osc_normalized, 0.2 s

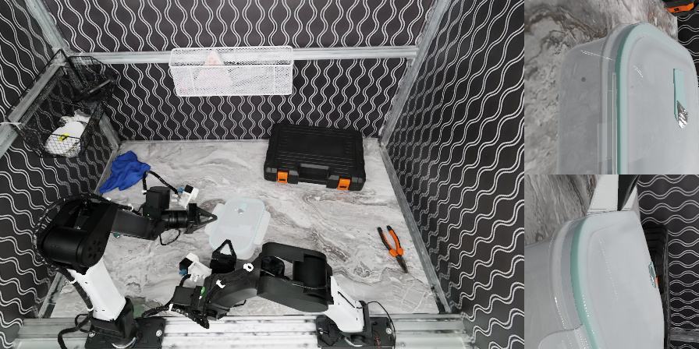R 204 44 79, 96 -8 -27, 25 -19 95, 60. L 324 99 65, 26 -88 -39, -9 -42 90, 2. Camera -156 -72 869, 64 1 -77, -1 -100 -2

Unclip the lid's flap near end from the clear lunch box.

[0.009, -0.003, -0.020, 0.006, -0.001, 0.003, -0.15, -0.001, -0.002, -0.002, 0.000, 0.000, 0.000, 1.00]
